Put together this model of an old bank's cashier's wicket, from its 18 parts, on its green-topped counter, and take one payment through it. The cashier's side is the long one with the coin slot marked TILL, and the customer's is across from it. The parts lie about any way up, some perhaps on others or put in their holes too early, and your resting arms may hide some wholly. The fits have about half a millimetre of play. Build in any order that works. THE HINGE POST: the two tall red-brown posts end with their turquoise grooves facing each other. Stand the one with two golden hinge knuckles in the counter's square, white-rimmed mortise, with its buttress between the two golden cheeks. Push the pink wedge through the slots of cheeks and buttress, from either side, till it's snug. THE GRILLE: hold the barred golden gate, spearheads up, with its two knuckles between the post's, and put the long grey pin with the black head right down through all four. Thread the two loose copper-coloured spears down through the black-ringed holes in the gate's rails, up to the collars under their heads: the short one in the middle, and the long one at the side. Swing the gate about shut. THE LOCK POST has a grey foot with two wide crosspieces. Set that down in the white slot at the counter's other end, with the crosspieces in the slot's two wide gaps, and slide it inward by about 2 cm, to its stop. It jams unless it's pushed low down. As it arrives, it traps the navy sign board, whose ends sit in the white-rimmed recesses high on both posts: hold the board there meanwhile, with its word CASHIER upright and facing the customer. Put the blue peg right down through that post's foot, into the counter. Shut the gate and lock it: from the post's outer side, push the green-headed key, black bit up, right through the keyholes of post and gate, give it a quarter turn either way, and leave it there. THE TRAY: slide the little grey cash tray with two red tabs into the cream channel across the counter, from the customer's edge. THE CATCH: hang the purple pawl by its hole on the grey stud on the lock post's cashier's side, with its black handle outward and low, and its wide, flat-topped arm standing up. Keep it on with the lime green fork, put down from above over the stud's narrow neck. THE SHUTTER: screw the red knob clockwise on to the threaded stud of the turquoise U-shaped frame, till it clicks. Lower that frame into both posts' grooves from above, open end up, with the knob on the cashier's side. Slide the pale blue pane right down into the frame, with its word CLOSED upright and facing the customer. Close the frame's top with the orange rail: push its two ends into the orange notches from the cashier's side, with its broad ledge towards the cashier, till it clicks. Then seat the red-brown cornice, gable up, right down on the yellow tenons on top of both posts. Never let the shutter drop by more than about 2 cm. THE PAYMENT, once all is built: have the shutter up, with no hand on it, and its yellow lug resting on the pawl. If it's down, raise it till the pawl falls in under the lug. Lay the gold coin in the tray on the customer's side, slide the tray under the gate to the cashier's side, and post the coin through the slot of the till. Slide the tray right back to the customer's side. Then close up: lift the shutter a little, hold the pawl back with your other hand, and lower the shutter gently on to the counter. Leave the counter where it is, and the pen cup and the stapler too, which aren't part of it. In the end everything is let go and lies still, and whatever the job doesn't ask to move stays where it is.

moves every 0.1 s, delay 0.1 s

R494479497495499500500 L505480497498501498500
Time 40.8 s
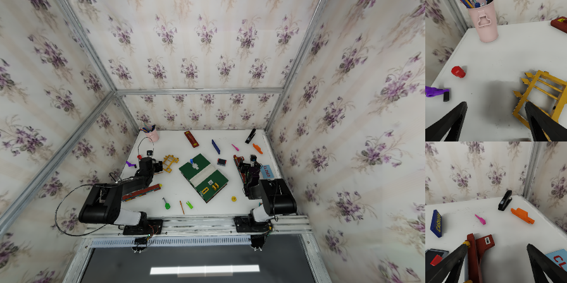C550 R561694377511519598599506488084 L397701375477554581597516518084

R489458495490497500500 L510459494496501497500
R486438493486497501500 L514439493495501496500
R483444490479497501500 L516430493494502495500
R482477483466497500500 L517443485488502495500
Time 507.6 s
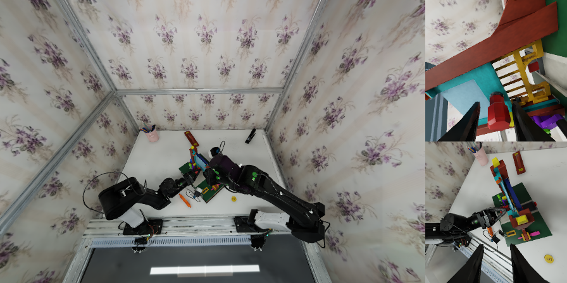C550 R494644326447569549584536540036 L480679348574500567472590532045

hold
L498499501483500484500
L498500501466500469500
L499500501452501457500
L499500501445501452500
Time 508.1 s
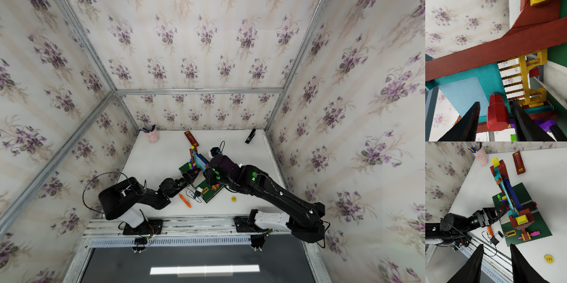C550 R494644326447569549584536540036 L480680348574500567492599509045

L499500500442501449500
L499500500441501447500
L499500500440501446500
L498500501439500446500
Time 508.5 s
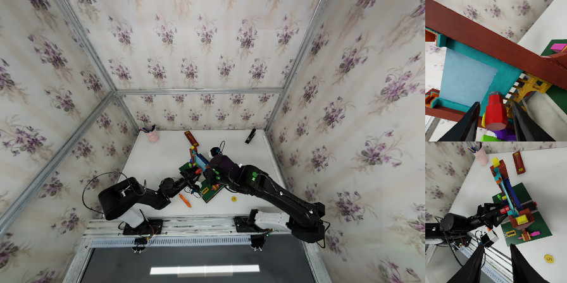C550 R494644326447569549584536540036 L480680348575500567533587463045

L498500501439501446500
L499500501439501446500
L499501501439501446500
L499501500439501446500
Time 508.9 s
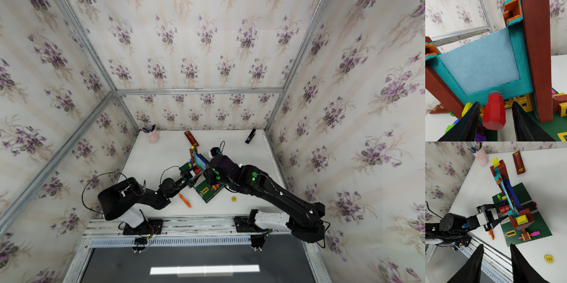C550 R494644326447569549584536540036 L480680347575500566566516426045

L499501500455500461500
L499501500472500476500
L499500501486499488460
L499501501494499495460
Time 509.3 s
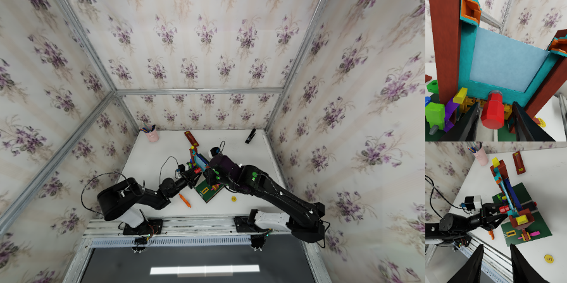C550 R494644326447569549584536540036 L480679347575500566563468429026

L499501501497499498475
L499501500499499500474
L499501500500499501474
L499501501517498515490
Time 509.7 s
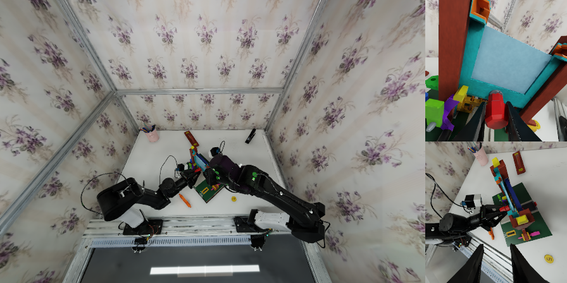C550 R494644326447569549584536540036 L480679347575500566562464430027

L500501501533498530490
L500501501547498541490
L500501501554497548490
L500501501558497551490
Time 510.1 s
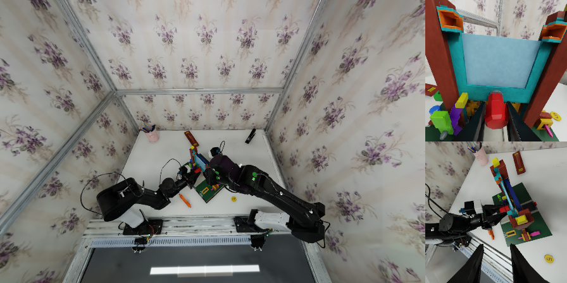C550 R494644326447569549584536540036 L480679347575500567567500425027

L500501501560497552490
L500501501560498552490
L500500501561498553490
L500500501545498538490
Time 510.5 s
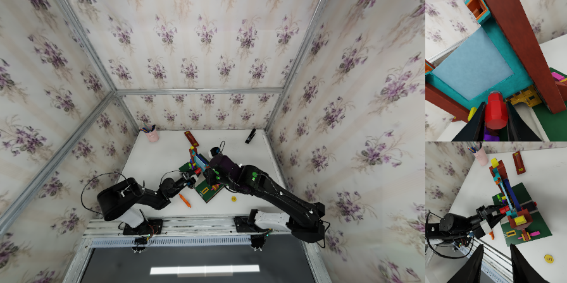C550 R494644326447569549584536540036 L480680348574501567545574450027

L501500501529499524490
L501500501516500512490
L500500501509500506490
L501499500505500503490
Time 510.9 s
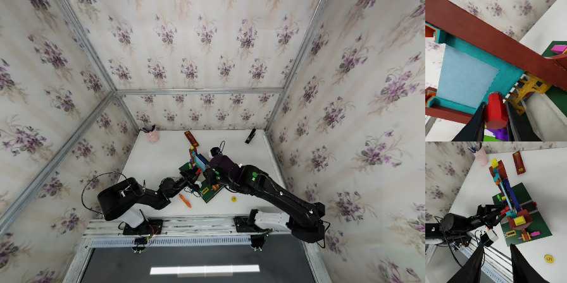C550 R494644326447569549584536540036 L480680348574501567529590467027

L501500500504500502490
hold
hold
hold
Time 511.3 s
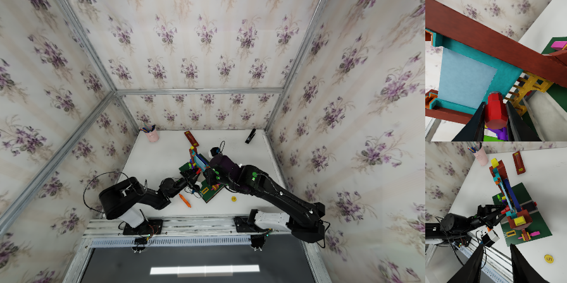C550 R494644326447569549584536540036 L480680348574500567527592471027

hold
hold
L500499500509500508490
L501499500518500516490
L501499500526499523490
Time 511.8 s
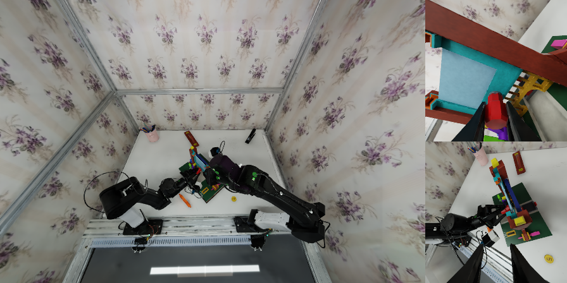C550 R494644326447569549584536540036 L480680348574500567523594476027

L502499501530499527490
L501499501524499521490
L501499501516500514490
L501499501509500508490
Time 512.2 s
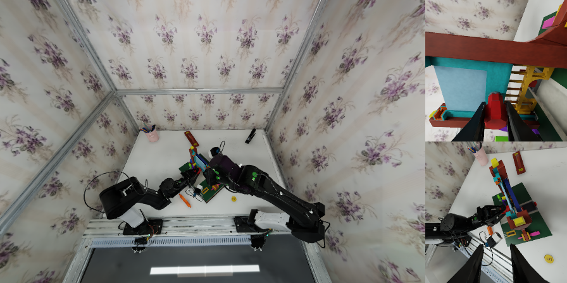C550 R494644326447569549584536540036 L480680348574500568505600495027

L502499500506500505490
L502499501504500504490
L501499501503500503490
L501499501503500502490
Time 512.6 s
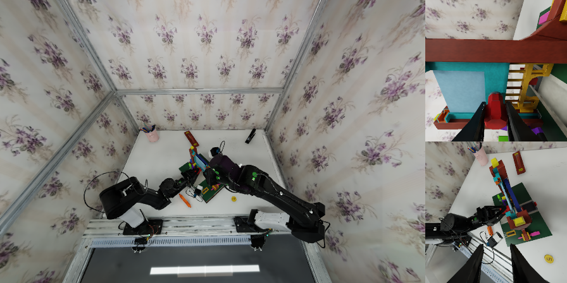C550 R494644326447569549584536540036 L480680348574500568501600500027

hold
hold
hold
hold
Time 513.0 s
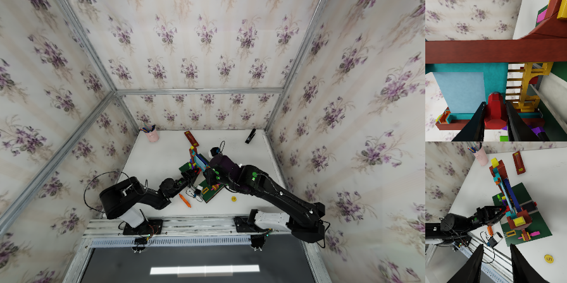C550 R494644326447569549584536540036 L480680348574500568499600502027

L501499501500500499519
L501499501499500499519
L500499500499500499517
L498503498497500499500
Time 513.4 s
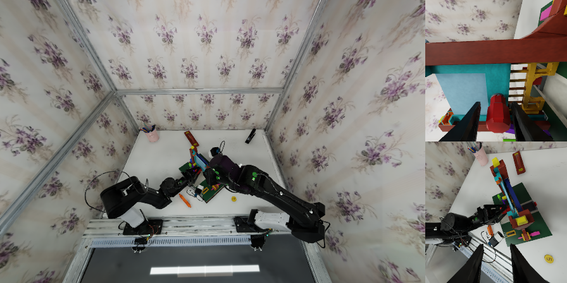C550 R494644326447569549584536540036 L481678349574498568498600505044

L497505497497500499500
L497505497497500499500
L497505498497500499500
L497504498
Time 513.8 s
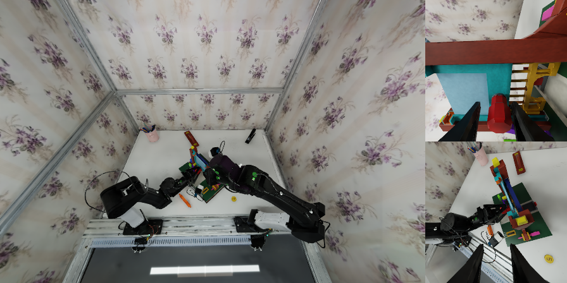C550 R494644326447569549584536540036 L481679349574498568499600504044

L489504491
L480503483
L475500478
L476493478501500499500
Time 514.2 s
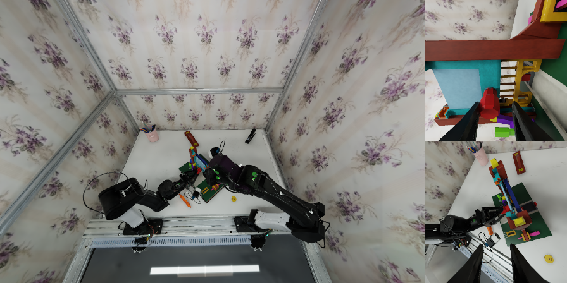C550 R494644326447569549584536540036 L476682345574502568498600500045

L486496484497501502500
L495500489493502506500
L500510491488502510500
L501521492484503514500
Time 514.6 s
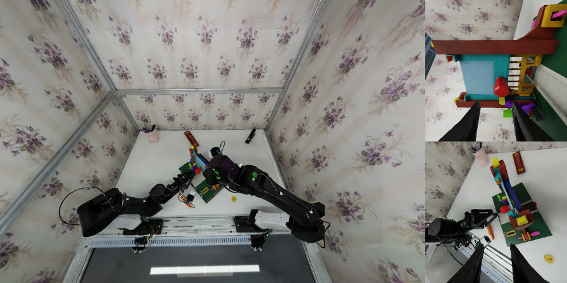C550 R494644326447569549584536540036 L471677340574500568500600501045

L502527491481503517500
L502529489480503518500
L500531485478504520500
L497533483477503521500
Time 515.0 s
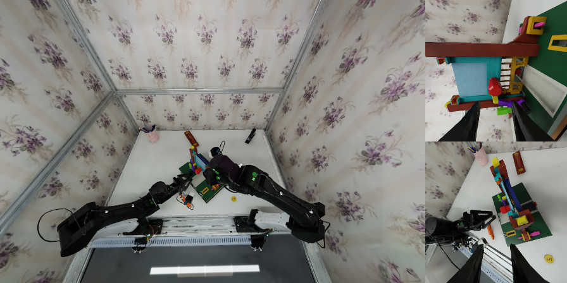C550 R494644326447569549584536540036 L471679337574516565489599488045

L494533481476503522489
L491533478475503522489
L488531476475502523494
L486529474475502523500
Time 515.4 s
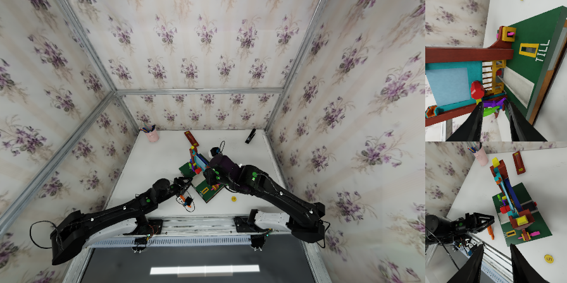C550 R494644326447569549584536540036 L469685333570541558473591469034

L485526473476502523500
L483524473476501523500
L481522473476501524500
L480521473477500524500
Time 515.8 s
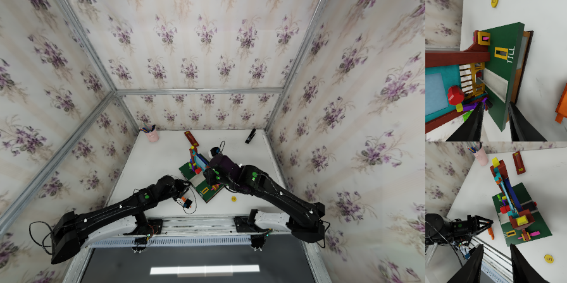C550 R494644326447569549584536540036 L467690328560565547457576451034

L479518474478500524500
L478516474479500525500
L478512476479499525500
L478510477480499525500
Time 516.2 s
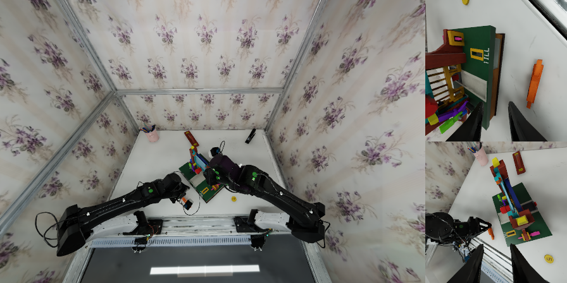C550 R494644326447569549584536540036 L463695322542586530443551436034

L478508479481499526500
L478508479482500527500
L480507482482500527500
L482506484482500527500
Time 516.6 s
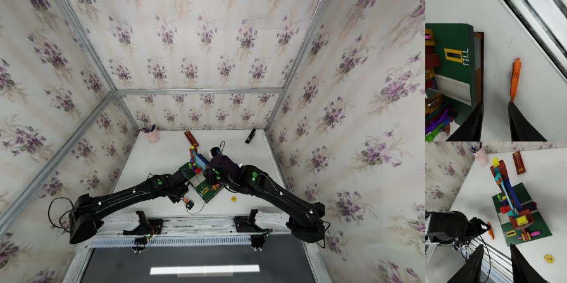C550 R494644326447569549584536540036 L461696319525595517436529429034

L483506487486500522500
L485506488490501516500
L484506488493501512500
L488506491494501510500
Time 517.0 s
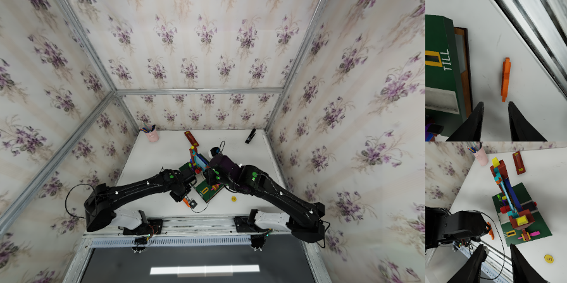C550 R494644326447569549584536540036 L459699317508600505434509426034

L490506493495501509500
L492503493496502508500
L492499494497502506500
L493497494497502505500
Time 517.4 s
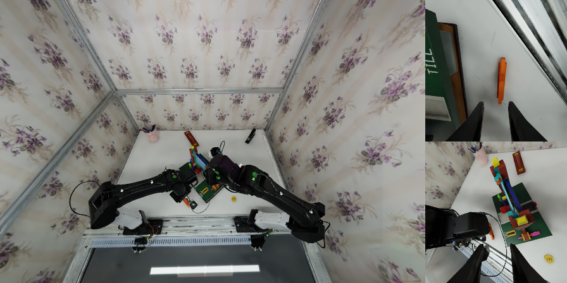C550 R494644326447569549584536540036 L459702317504600503434505425034

L493497494497502505500
L493497494497502505500
L493497494497502505500
L493497494497502505500
L493499495498502504500
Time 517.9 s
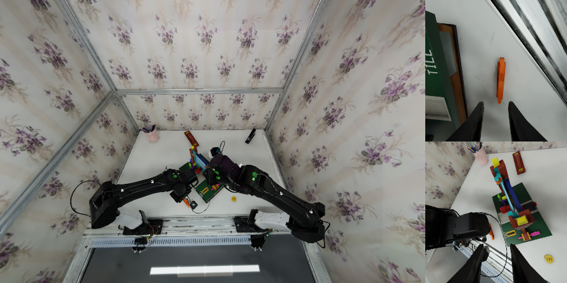C550 R494644326447569549584536540036 L459701316503600502433503426034

L494500496498501503500
L496500498
hold
hold
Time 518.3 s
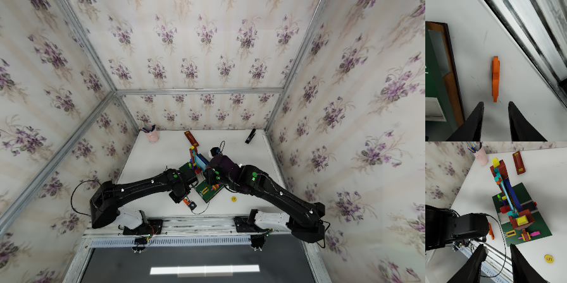C550 R494644326447569549584536540036 L457701315499600500433500426034

hold
hold
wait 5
L501509502
L500517503
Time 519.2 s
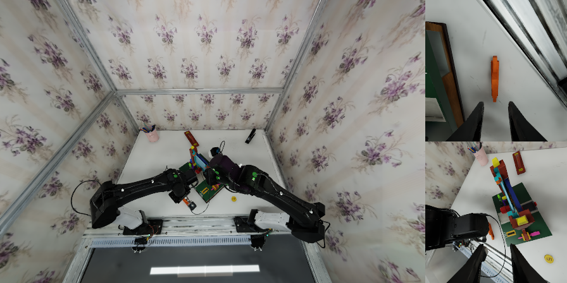C550 R494644326447569549584536540036 L457701315499600500432500426034

L500524502501501499500
L498526500
L499523501500502500500
L500515502
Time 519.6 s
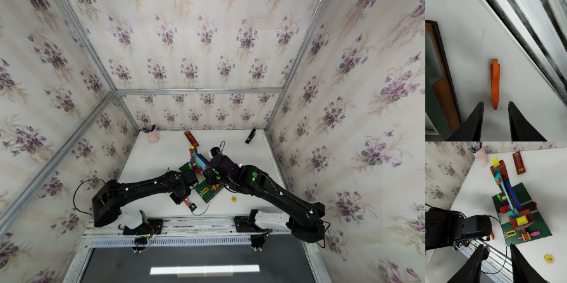C550 R494644326447569549584536540036 L457706315500600500431500427034

L500513501
L497513500
L496514499
L495514499
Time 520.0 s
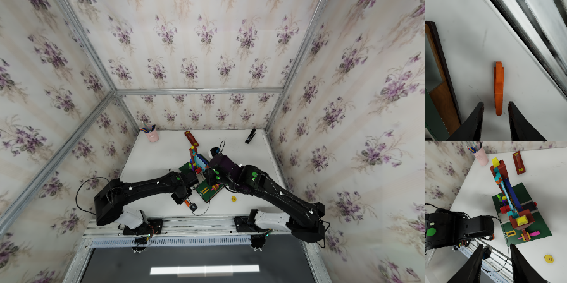C550 R494644326447569549584536540036 L458709316501600501430501428034

L496514499
L496514499
L495512499
L495509498
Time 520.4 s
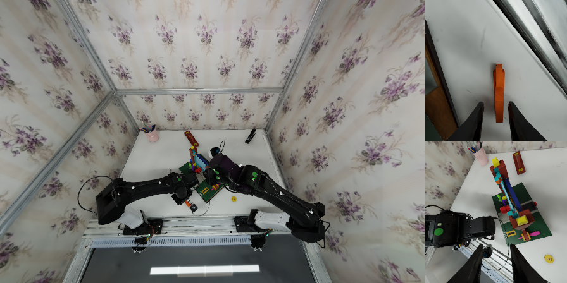C550 R494644326447569549584536540036 L458712316501600501430501428034

L495507498
L495506498500499501466
L494506498500499501466
L494506498499499501487
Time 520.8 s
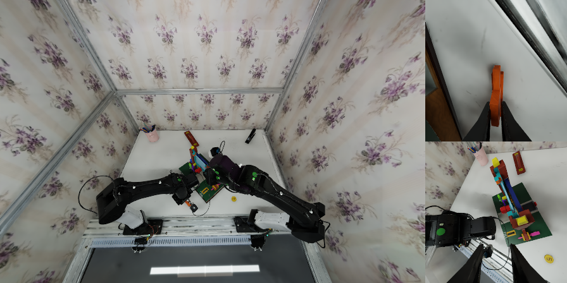C550 R494644326447569549584536540036 L459713317502600501430502429009

L493505497499499502492
L493505497499499502492
L493505497499499502492
L493505497
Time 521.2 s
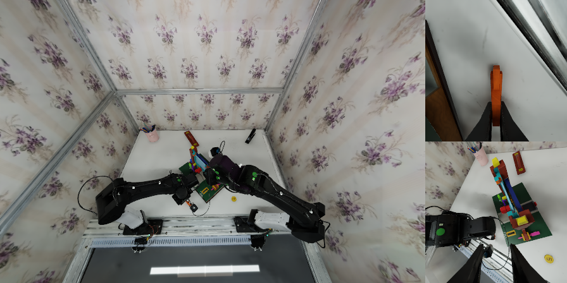C550 R494644326447569549584536540036 L459713317502600502430503429009

L493505497
L493505497498499503492
L493505497498499503492
L493505497498499503492
L493505497498499503492
L494505497498499503492
L494505497498499503492
L494505497498499502492
L494505497498499503492
L494505497498499503492
L494505497499499503492
L494505497498499503492
L494505497498499503492
L494505497498499502492
L494505497498499503492
L494505497498499503492
L497493499499499501492
L499482500500500500492
L499471502505501494492
L500460504510502487492
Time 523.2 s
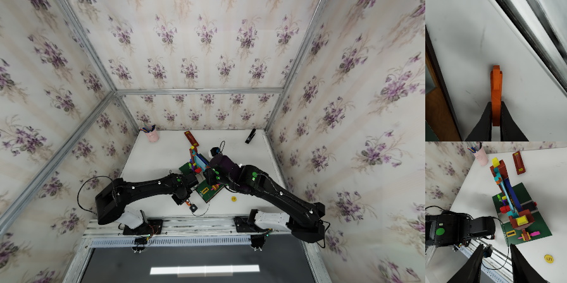C550 R494644326447569549584536540036 L458712316501600501430501428009

L506453509515502480492
L506455510517502478492
L509462512517503478492
L511465514518503478492
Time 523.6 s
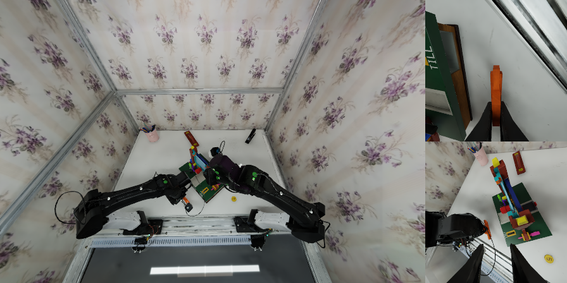C550 R494644326447569549584536540036 L456701317517598513432521430009

L516463517519503477492
L519460518520503476492
L521457520521502476492
L522456521521502475492
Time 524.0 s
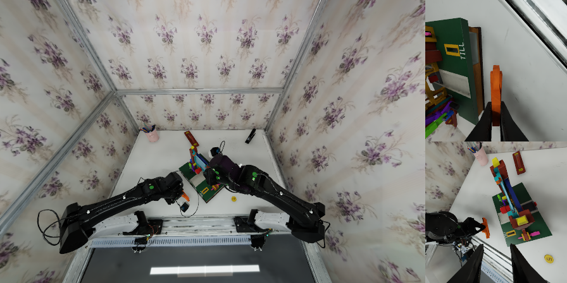C550 R494644326447569549584536540036 L457695319534590527436543436009

L522453522522502475492
L522451522523502475492
L523448522524502474492
L523445522524501474492
